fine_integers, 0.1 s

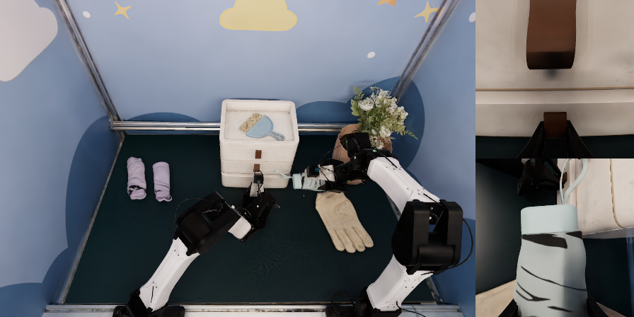R 395 -226 149, 30 47 -83, 94 -1 33, 50. L 451 -19 41, 97 -2 -24, -3 -100 -1, 20. Camera -116 64 885, 64 -1 -77, 0 -100 1
39523,-22581,14888,-19814,-21264,-8647,5038,45139,-1857,4056,24694,-447,19324,2001

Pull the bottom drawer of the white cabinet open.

39419,-22277,14860,-19813,-21280,-8592,866,41373,-1682,4081,24694,-412,19290,492
